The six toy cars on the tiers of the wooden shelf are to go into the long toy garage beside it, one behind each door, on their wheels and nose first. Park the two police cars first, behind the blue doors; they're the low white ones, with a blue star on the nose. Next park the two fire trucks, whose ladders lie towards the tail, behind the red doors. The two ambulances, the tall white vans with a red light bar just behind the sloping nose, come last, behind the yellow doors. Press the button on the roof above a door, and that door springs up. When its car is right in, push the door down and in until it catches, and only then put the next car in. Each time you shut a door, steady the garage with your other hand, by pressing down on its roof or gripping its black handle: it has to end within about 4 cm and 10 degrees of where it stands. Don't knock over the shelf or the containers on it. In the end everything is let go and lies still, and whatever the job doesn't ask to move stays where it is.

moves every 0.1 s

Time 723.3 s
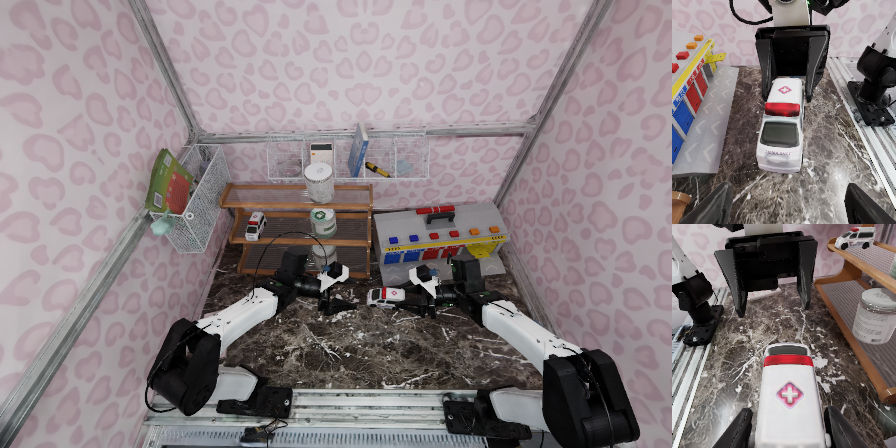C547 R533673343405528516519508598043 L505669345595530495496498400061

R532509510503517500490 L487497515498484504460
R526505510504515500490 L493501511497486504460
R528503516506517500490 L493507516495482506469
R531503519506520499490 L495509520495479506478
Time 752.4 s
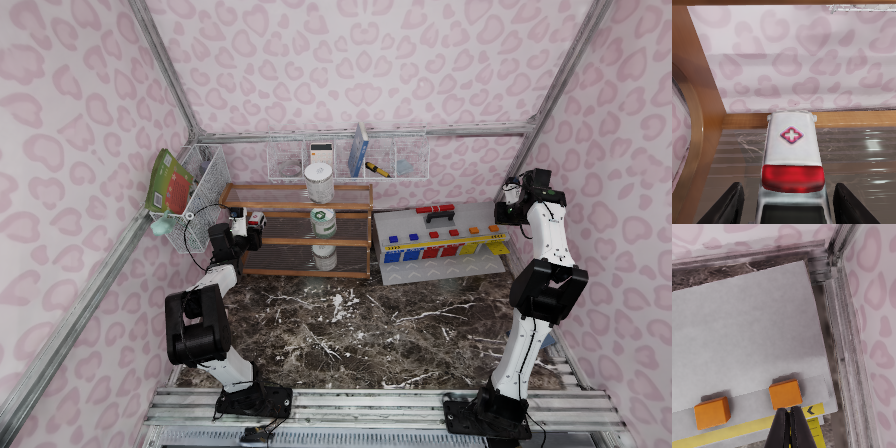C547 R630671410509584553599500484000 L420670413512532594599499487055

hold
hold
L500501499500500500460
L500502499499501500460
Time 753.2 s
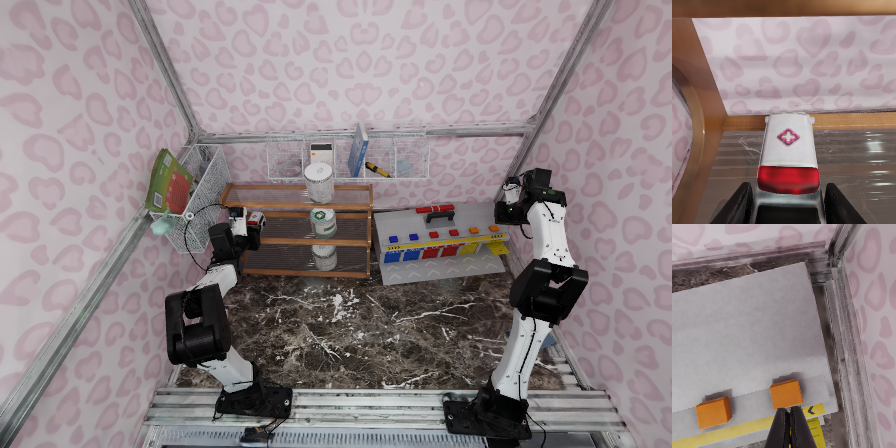C547 R629671410508584554599500485007 L420669413512532594599500488044

R488498478506484504540 L503487479496504499490
R488496466507481504540 L504491465495505499490
R493490466509481504540 L502497455495504499490
R494490469510481503540 L500505449495503499490
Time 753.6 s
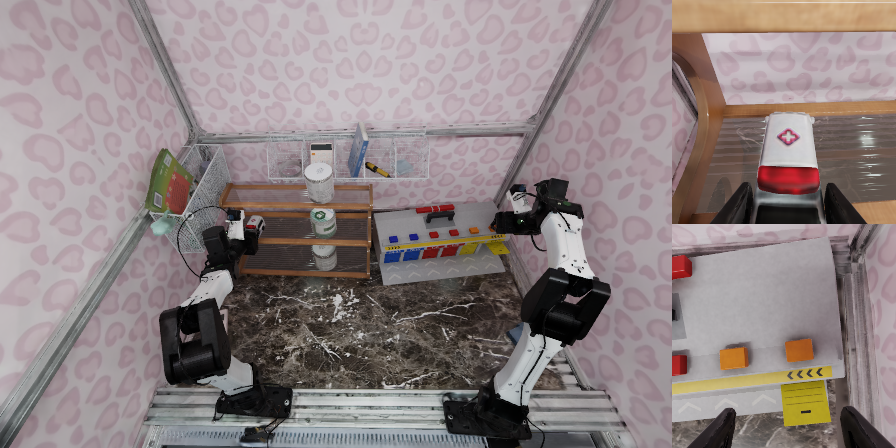C547 R627668398496581559600505499073 L421667405515535592599498485044

R493498478507484503524 L501510460495503499490
R488504475505484504508 L501505460497503500490
R484506471505483505500 L501500458499503500490
R482507463504482507500 L501500450499503500490
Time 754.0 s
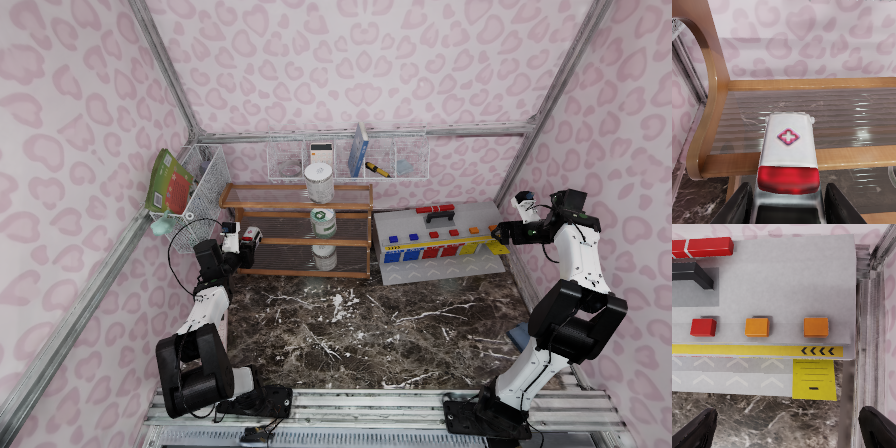C547 R624666390486577562599508511088 L420668394516536592599497484044

R487504473504486505500 L502501463499503499490
R480503475505485505500 L511500467500507499490
R470508472504483507500 L519501468501511499490
R470511471503484508500 L520501467501512500490
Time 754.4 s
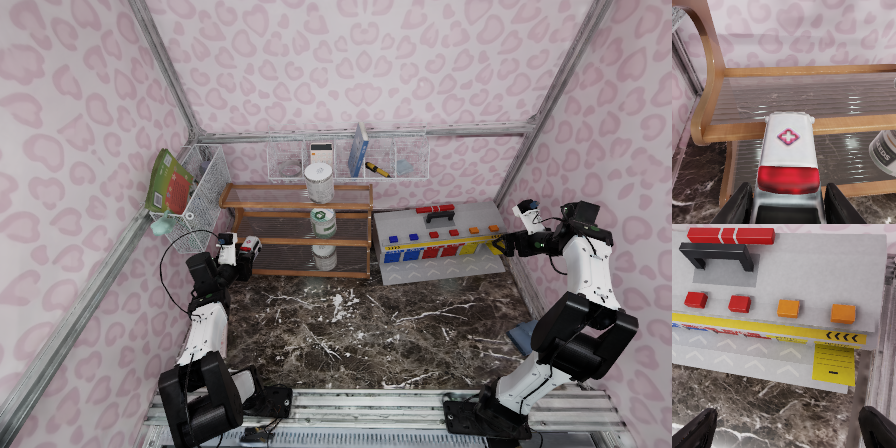C547 R619664380474572564596511527088 L421667382520535591598496480044

R465508475504483507500 L528499472502515500490
R460508479505483507500 L535500477501518500490
R454510480505482507500 L540505479500520499490
R451510482506481508500 L543507478500521499490
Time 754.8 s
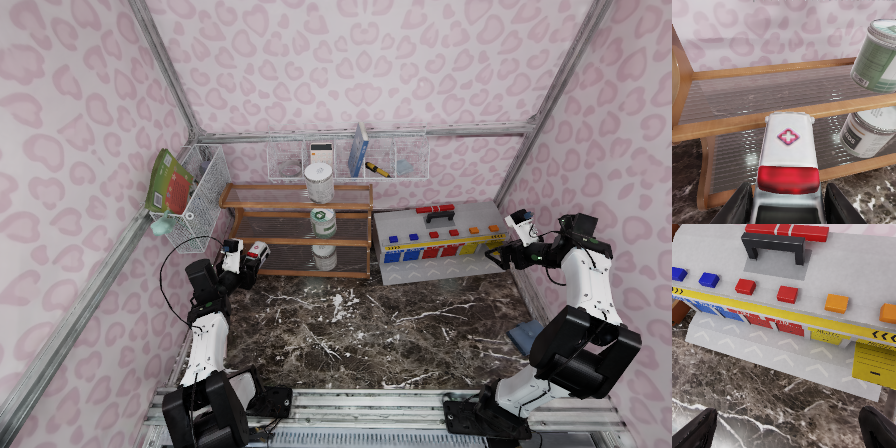C547 R609664373462567564590513541088 L429666376533534588594497466044

R450508484508480507500 L547506477501522499490
R454507485508481507500 L544504478501521499490
R455508484507482507500 L542502478501520499490
R454507484507482507500 L541502479501520499490
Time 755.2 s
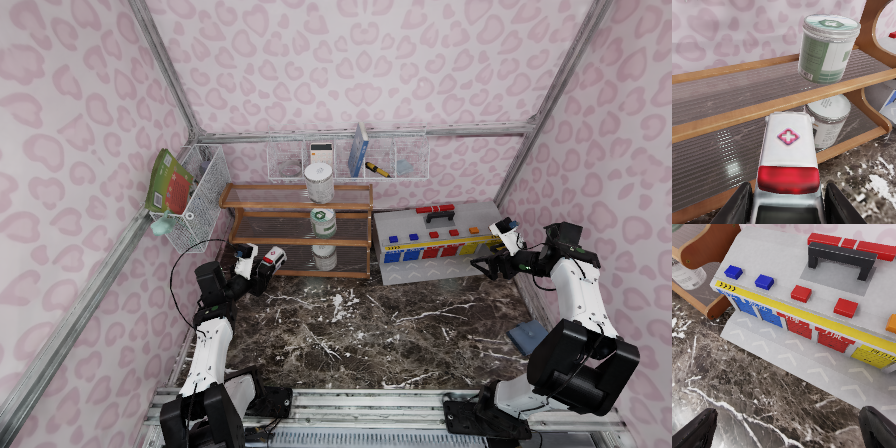C547 R595664368448560561581512557088 L441667371550533581586497449044

R454509483506482507500 L540504478501520499490
R453509482505482508500 L541505478501520499490
R454509481505482508500 L541504477501520500490
R455509481505483508500 L540503477501520500490
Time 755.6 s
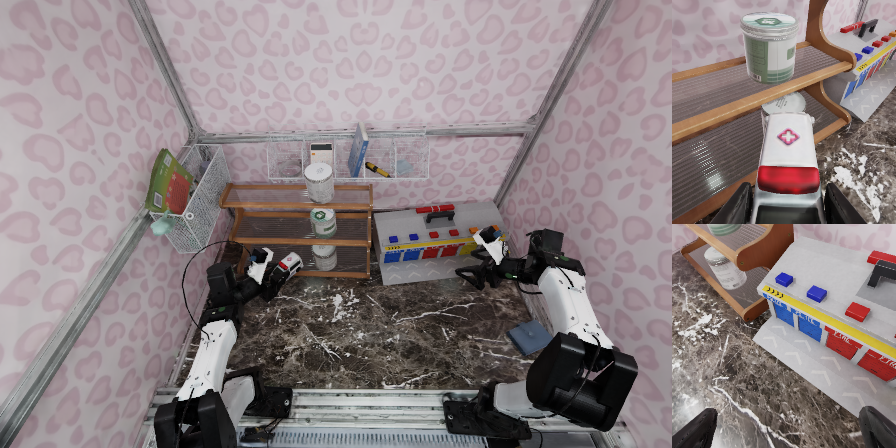C547 R581664363436553555570511571088 L454668367564532570574497433044

R454509480505483508500 L539503478501520499490
R454508481505483508500 L538505479501520499490
R456508482505483508500 L537506481501519499490
R456508482504484509500 L538505481501520499490
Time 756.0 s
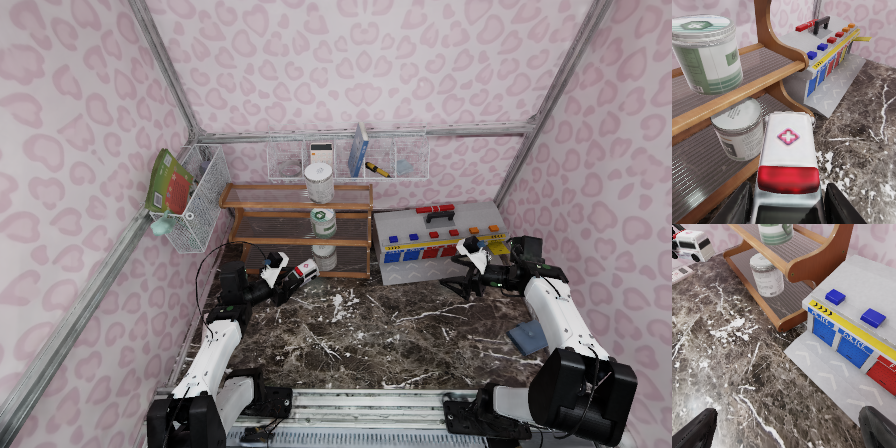C547 R569664358426547548558508581088 L464669362575531558562497422044

R456508481503484509500 L538502481503520499490
R457508481502485509500 L537498482504519499490
R457507482502485509500 L537495482505519499490
R457507482503485508500 L537493483506519498490
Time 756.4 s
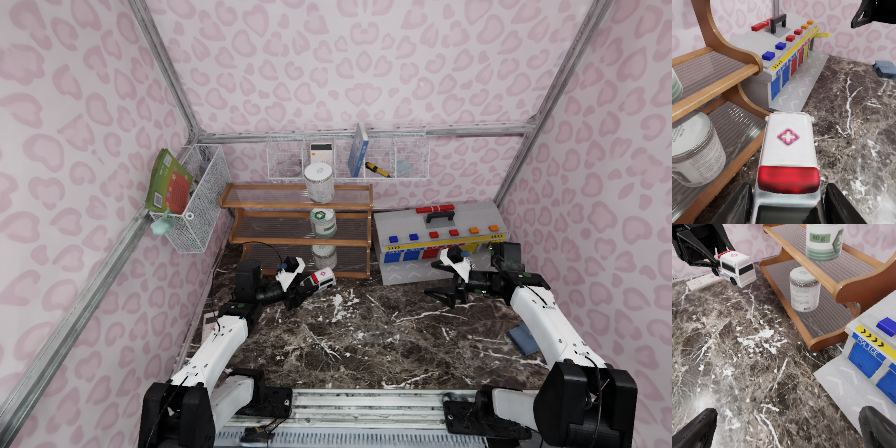C547 R554665352416539536541505591088 L477671356586531541544496410044

R458507482503485508500 L537490484506519498490
R458507481503484508500 L537488485506520498490
R459507481502484507500 L537487485507520497490
R459508480502484507500 L537487485507520497490
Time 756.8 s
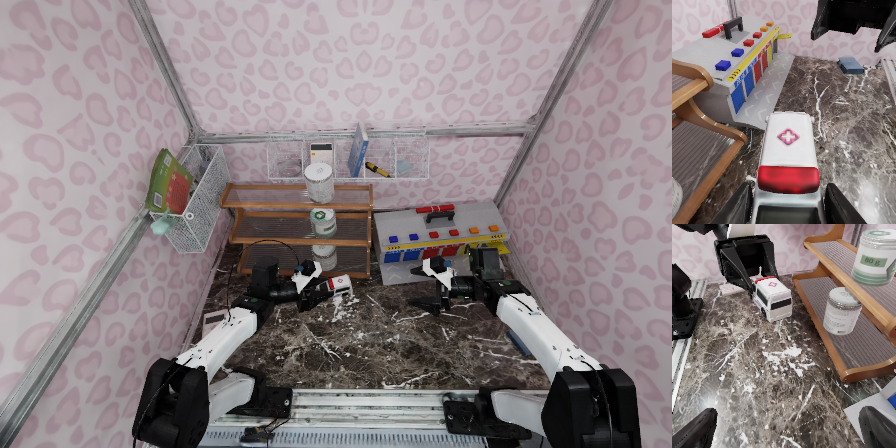C547 R540665346408533523525500597088 L489671352592530524526497403044

R460512479499485506500 L539490484506520497490
R461517478497485505500 L542491485505520497490
R469517482496488504500 L536491489504517497490
R483514492496493502500 L534492490503513497490
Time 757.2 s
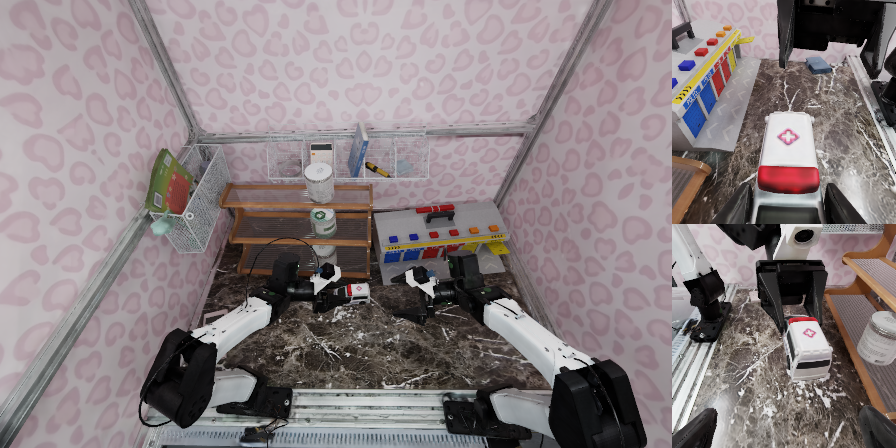C547 R529666340405529510510498599088 L500672347595530508509497400044

R495512501496498501500 L531492492503510498490
R500510504496500500500 L530492492503508498490
R501510504495500500500 L522492497502504498490
R501511503495500499500 L517493500502502498490
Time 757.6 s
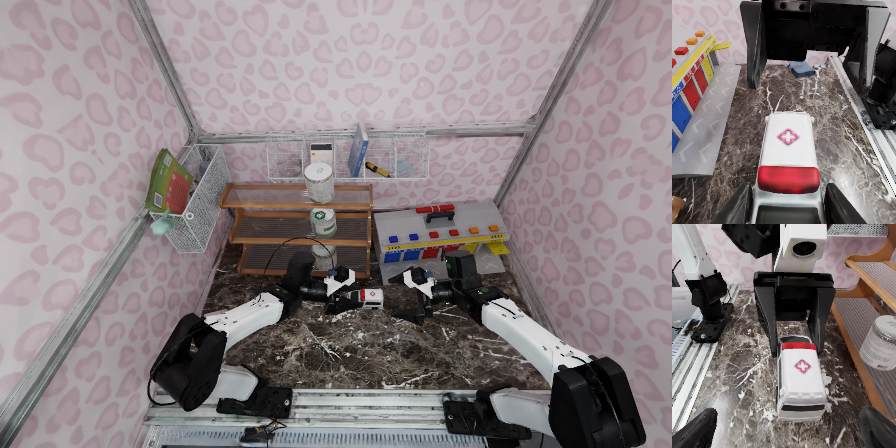C547 R527666340404528509508497600088 L510673344595530498498498400044

R501510503495500499500 L515494500501502499490
R500510502495500499500 L515494499
R500511502495500499500 L514494499501502499490
R500511502495500499500 L512494499501502499490
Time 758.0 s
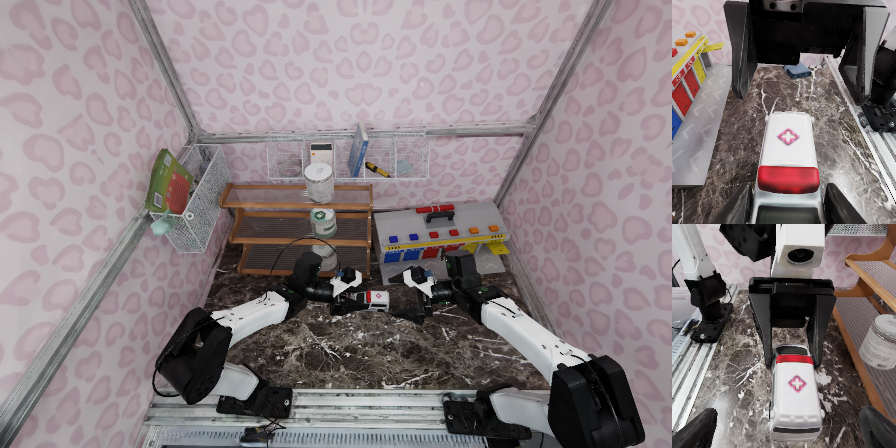C547 R527666340404528509509498600088 L514673343595530495495497400044

R501510501495500500500 L511494501
R501506500497500500500 L510494500501502499490
R501503499 L510495499
R500502498 L508494500
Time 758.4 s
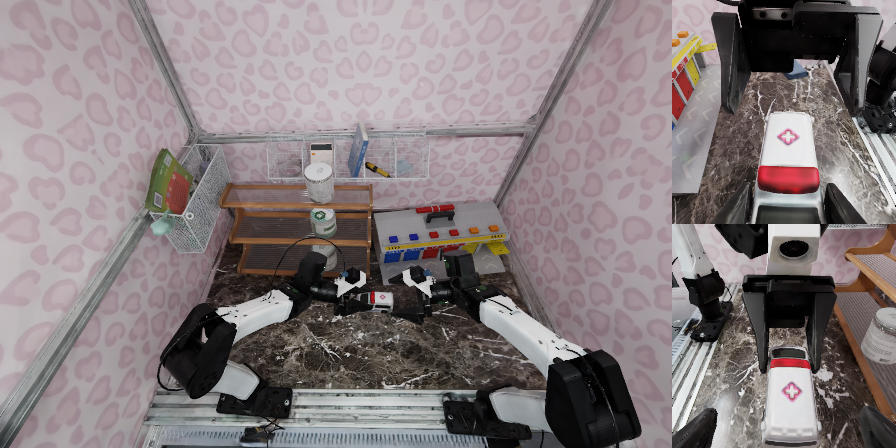C547 R528668341405529509509500600088 L516674342595530492493497400044

R500502498 L506494501
R500502498 L504493502
R500502498 L503493502
R500503499 L503493502
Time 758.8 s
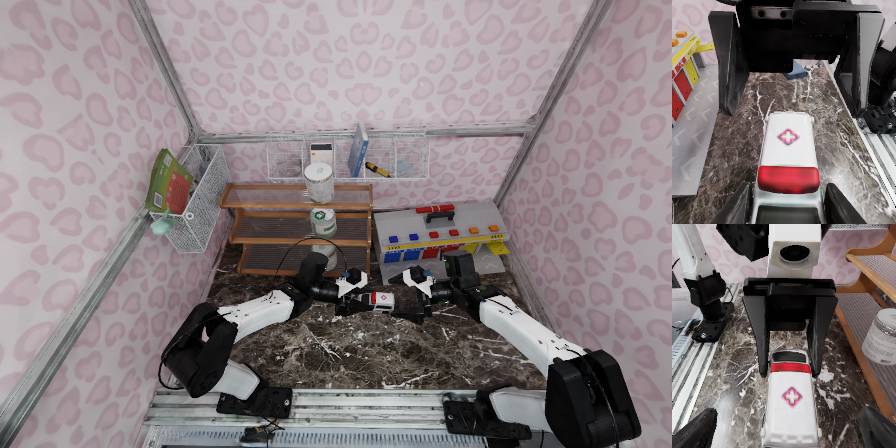C547 R528668341404528508509500600088 L517674342595530492493497400044

R500503499 L503493502
R500503499 L502494501
R500502499 L501497501
hold
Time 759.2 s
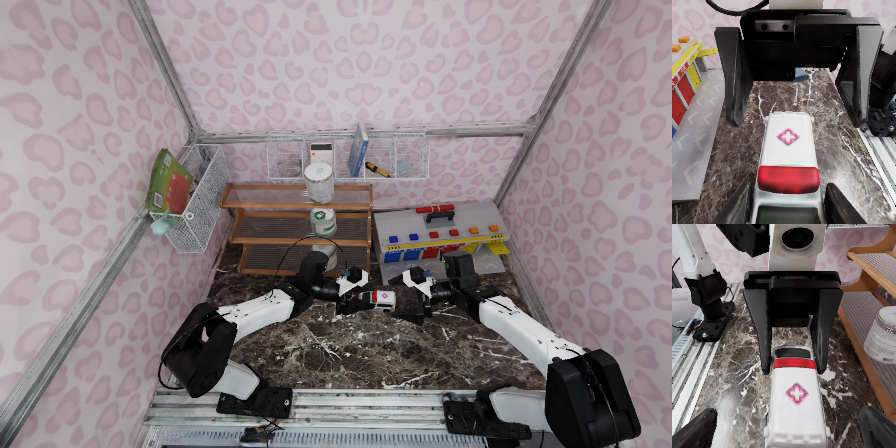C547 R528668341405529508509501600088 L517673342595529493493498400044

hold
hold
R497504502499500501487
R495507504499500502487
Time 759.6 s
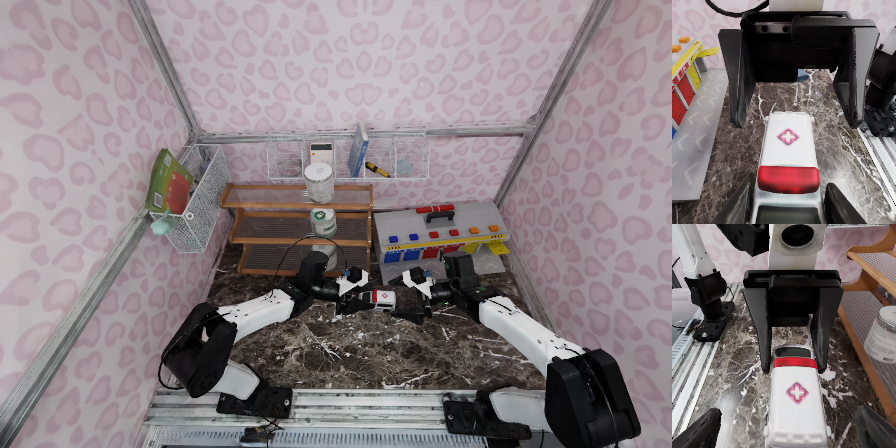C547 R527669341404529508509502600080 L517672342595529493493498400044

R493510505499500504493
R492509506499501504500
R493503505501500504489
R494497504502500503489
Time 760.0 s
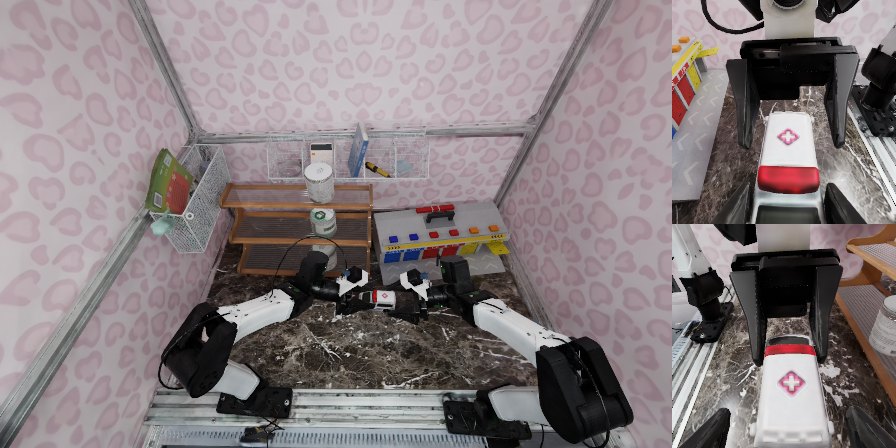C547 R526674342404527508510505599069 L517672342595529493493498400044

R496493504503500502493
R497495502
R497496500
R497497500
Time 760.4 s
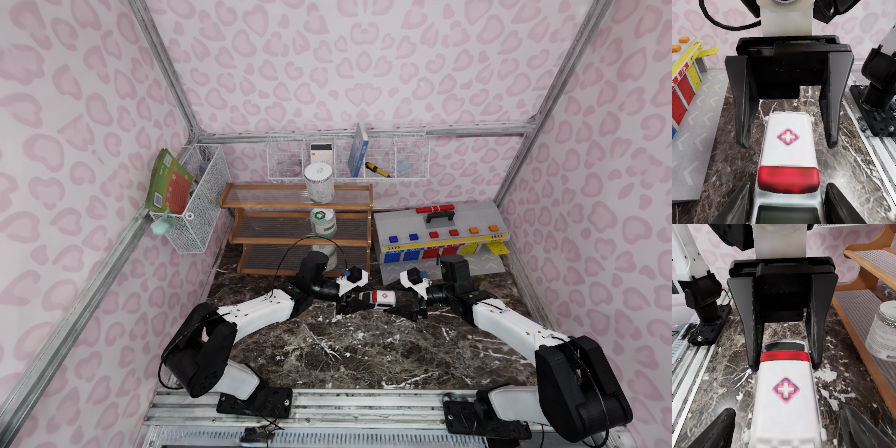C547 R526673342404525509510504599065 L517672342595529493493498400044

R498497500501499501489
R499498500501500500489
R500499500501500500494
hold
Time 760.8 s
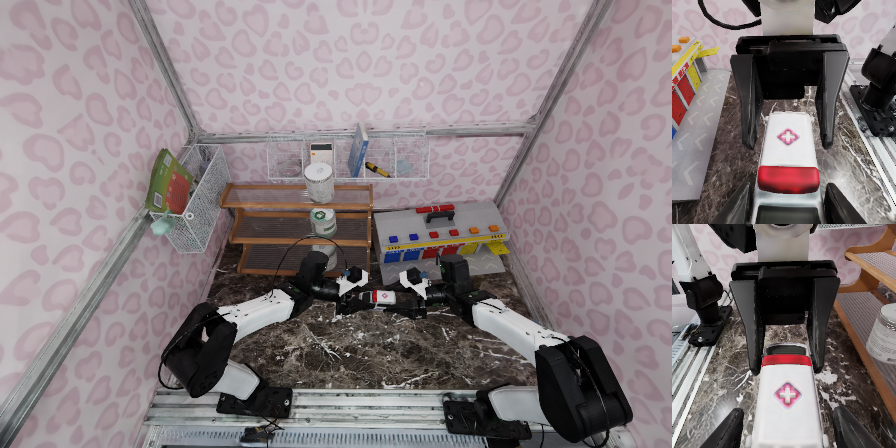C547 R525673342403525508509503600054 L517672342595529493493498400044

hold
hold
R500500501500500500460
R500500500500500500460
R500500501500500500460
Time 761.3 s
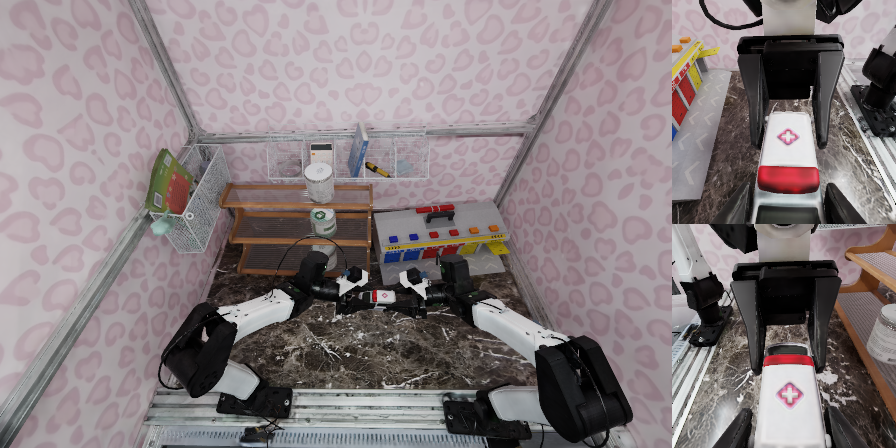C547 R525673342403525508509504600044 L517672343595529493493498400044

R500500501500500500460
R500500501500500500460
L500500499499501500527
L500500499499501500527
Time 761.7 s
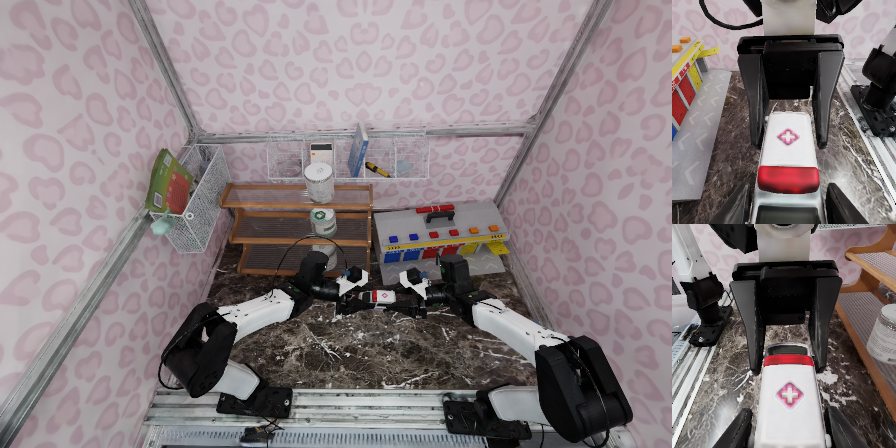C547 R525673342403525508509504600044 L517672343595529493493498400057

L500500499499501500524
hold
hold
hold
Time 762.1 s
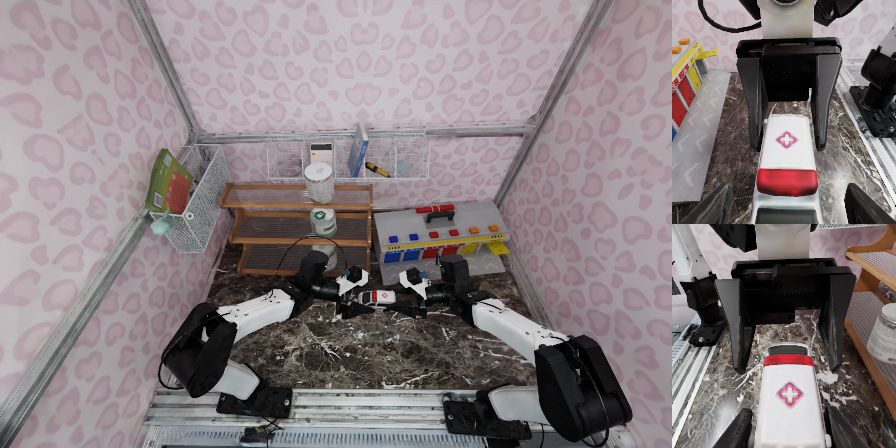C547 R525673342403525508509504600044 L517672342595529493493498400069

R506493501502500500490 L486501495498503501500
R513486501504500500490 L471500490497505502500
R513485500505500501490 L470500489497505502500
R517490500504502501490 L469490498500501501500
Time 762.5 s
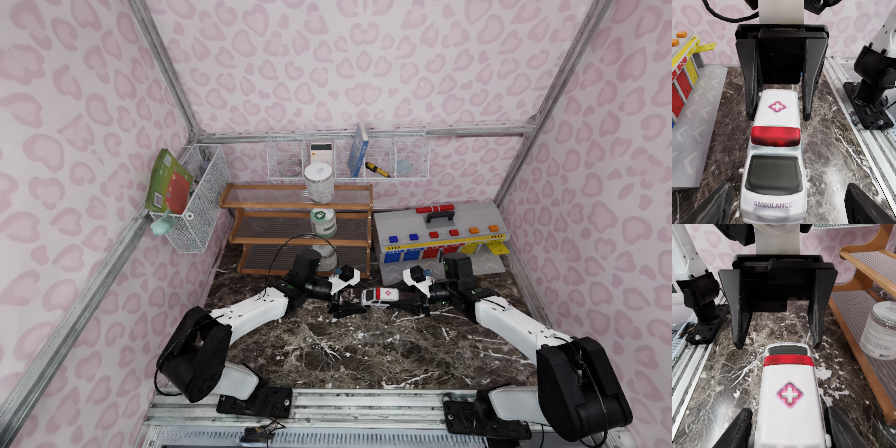C547 R528672344404526510511502599044 L511672342595530490491496401069

R519498497502504501490 L471484506502497500500
R520503498500506500490 L472483513502495500500
R528509501499510500490 L479489512501490501460
R534511504499514500490 L486498508499487503460
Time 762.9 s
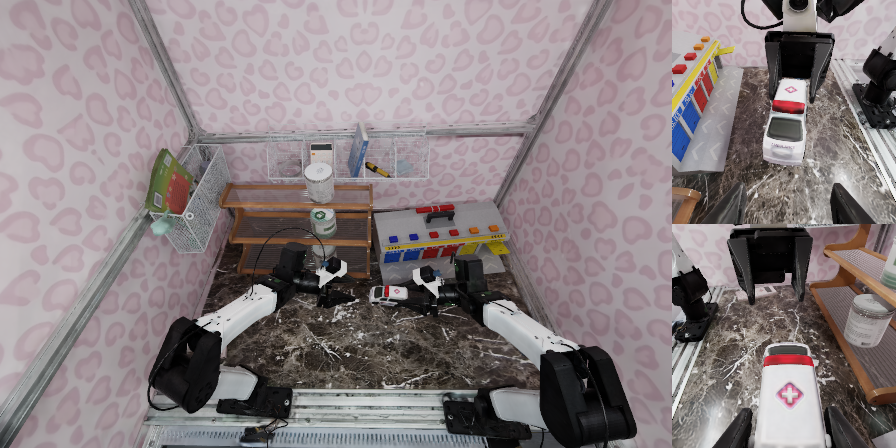C547 R534673345405526517518502598044 L504668347595529496497498400052

R534510507500515500490 L490505505498486505460
R534509509502516500490 L491508509497482506469
R535508512503517499490 L492508513497481506479
R534508513503517499490 L493507514498481505500
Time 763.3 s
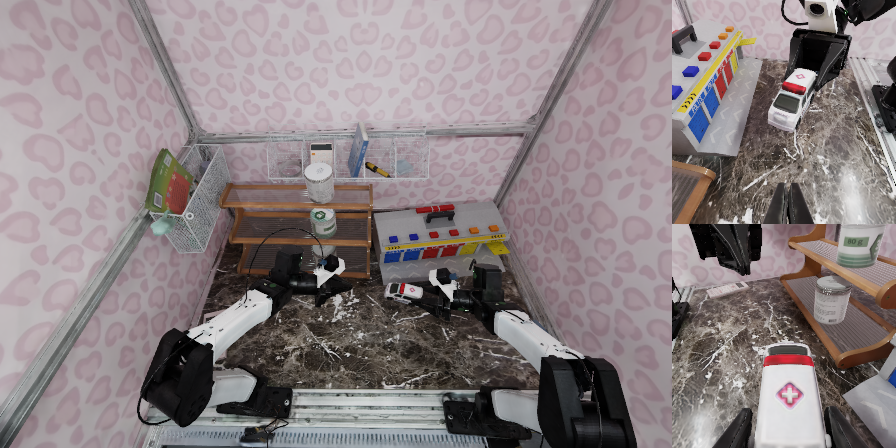C547 R547677348410526535537503593044 L502667350594534510512496401000

R536509514502519499490 L494505515498481505500
R537509515502519498490 L494504516499480505500
R536508515502519498490 L493504516499481505500
R537508516503519498490 L493500517500480504500
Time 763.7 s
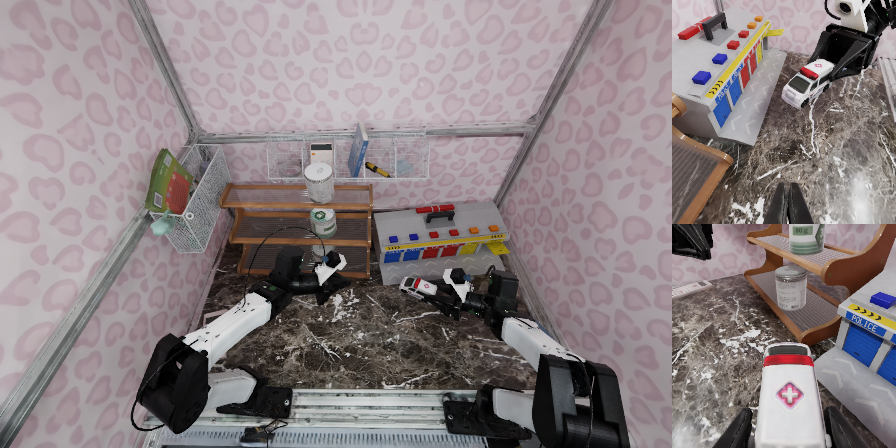C547 R557681352417527549552503585044 L502668353590537521525495403000

R539510516503520498490 L493497518500479504500
R537510515502519498490 L493495517501480504500
R539511516501520498490 L492494518501480504500
R541512517501520498490 L491493520500479504500
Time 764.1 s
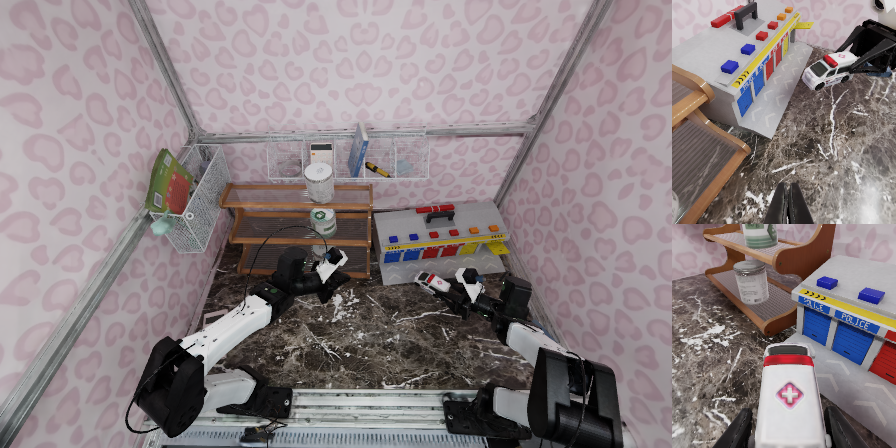C547 R570684357430527566568501573044 L501668358583542536542495409000

R538512515501519499490 L491493518500480504500
R540512515501520499490 L491496518499480505500
R541511515501521498490 L491500518498479506500
R539509515502520498490 L491502517498480506500
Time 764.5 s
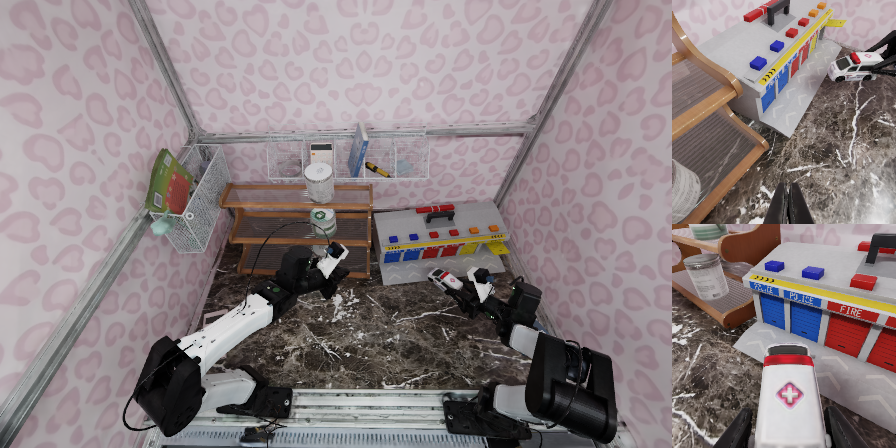C547 R580688360441528576579502561043 L500667361576546547554496416000

R541509515502520498490 L493503516499482505500
R543510515502521498490 L494504514499484505500
R541508514502520498490 L496502512499486504500
R543508514502521498490 L495500509500490503500
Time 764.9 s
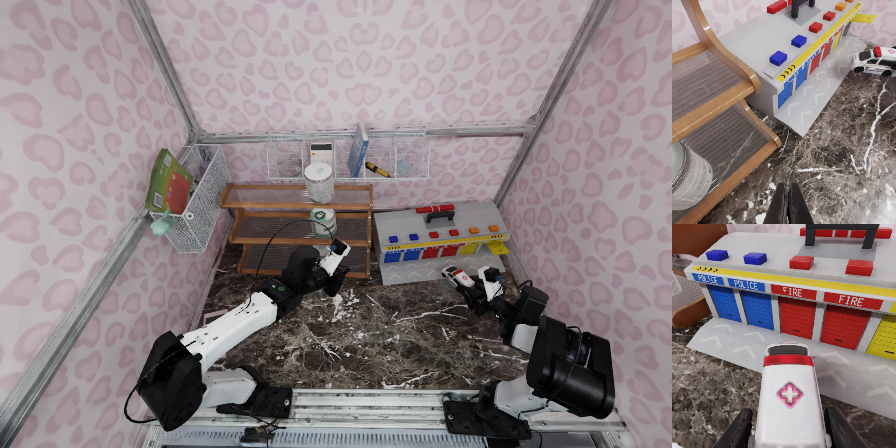C547 R591693364456529585589502545043 L500668364568549555564498423000

R545507515503522497490 L494499506501493502500
R542507513503521498490 L494500504502495501500
R544504516503521497490 L495500503502496501500
R546499520504521496490 L495500502501496501500
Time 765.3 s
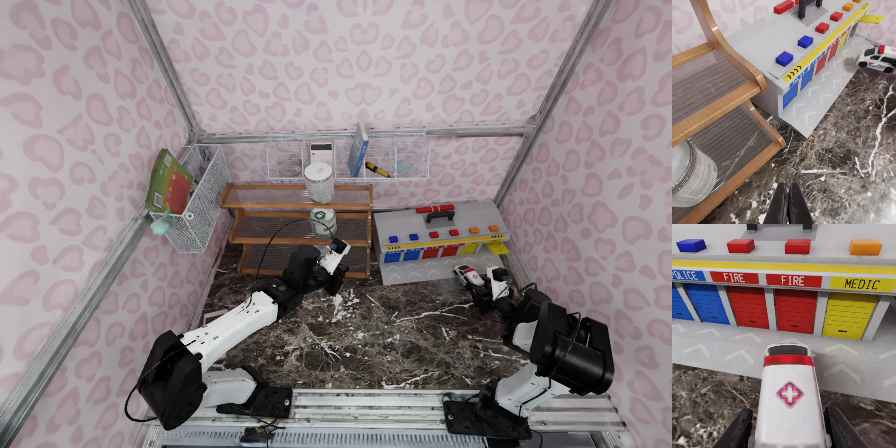C547 R602698368472530591596503529043 L500667365566550557566498425000

R551497523505522496490 L495500502501496501500
R541492519505517495490 L496500501
R542494517504513496490 L498500500
R543496516503510497490
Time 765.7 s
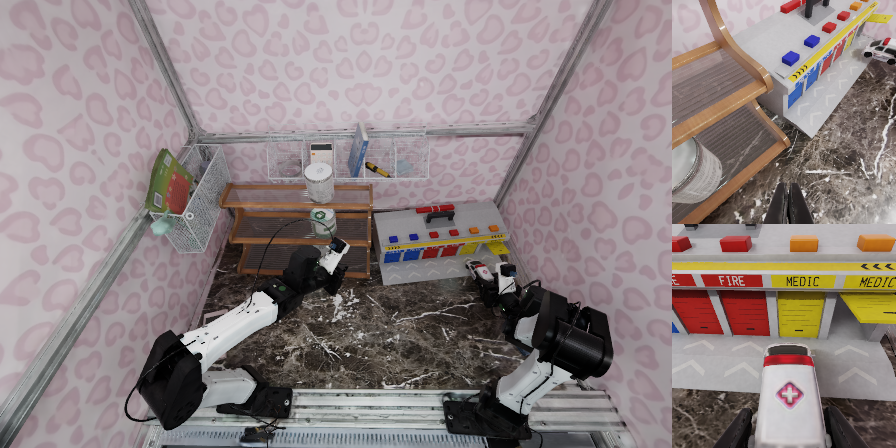C547 R614700373487530594599500514043 L499667366563550559568500427000

R547501518502507498490
R542503516500504499490
R528501511
R520501508 L500501499
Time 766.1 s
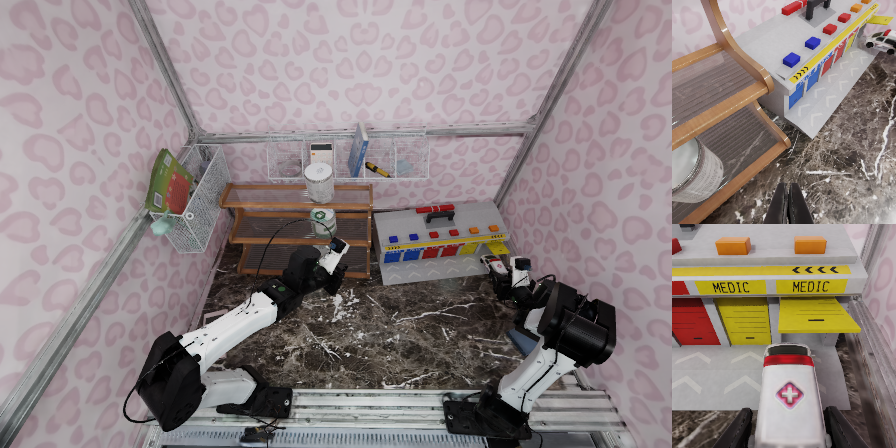C547 R627700378492530595600500508043 L499667366563550560569500427000

R515502505 L500502499
R516502505
R516501504
R513500504501500499490
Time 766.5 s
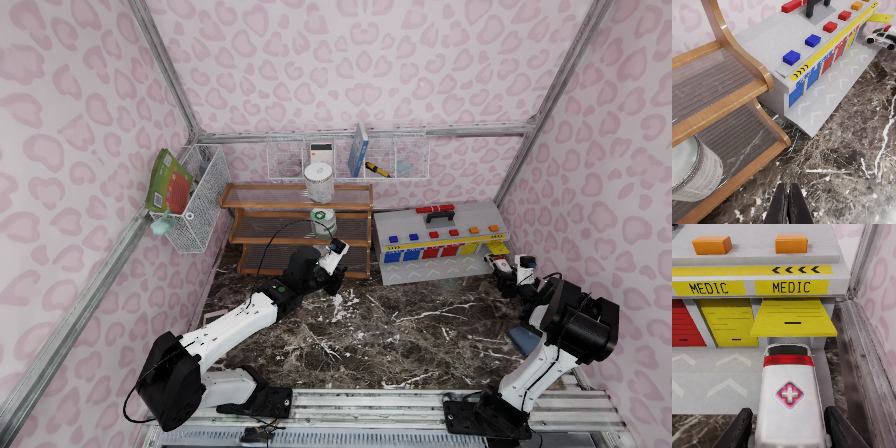C547 R631701380492530595600500509043 L499667366563550559569500427000

R511500503
R505502501
R501501500500501500490
R497502499
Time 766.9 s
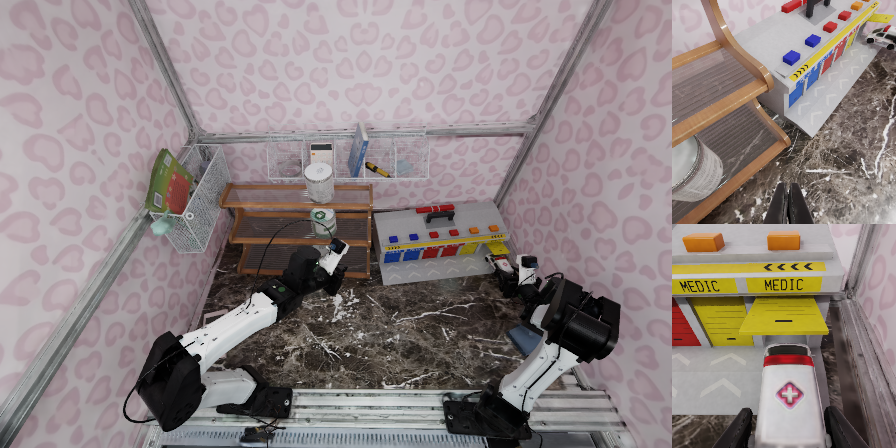C547 R632702380491530595600501509043 L499667366563550559569500427000

R498502499
R499502498
hold
hold
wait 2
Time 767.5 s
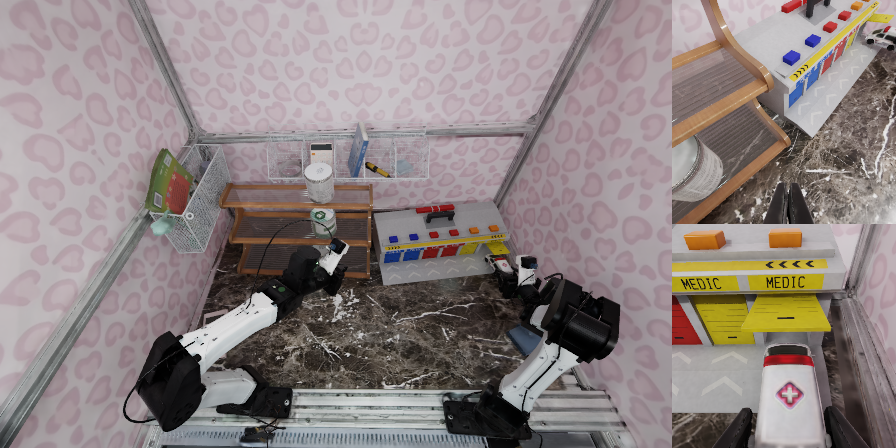C547 R632702380491530595600501509043 L499667366563550559569500427000

hold
hold
hold
hold
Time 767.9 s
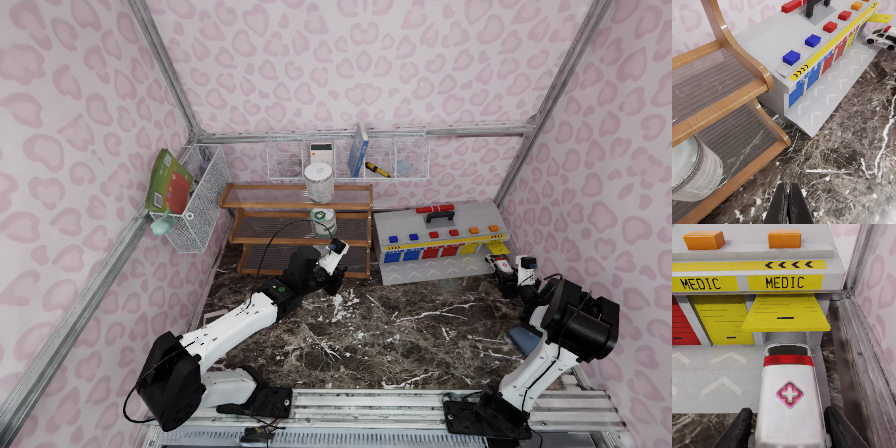C547 R632702380493530595600500508043 L499667366563550559569500427000

hold
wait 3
R499501509500499500490
R497502518501498499490
R498501518
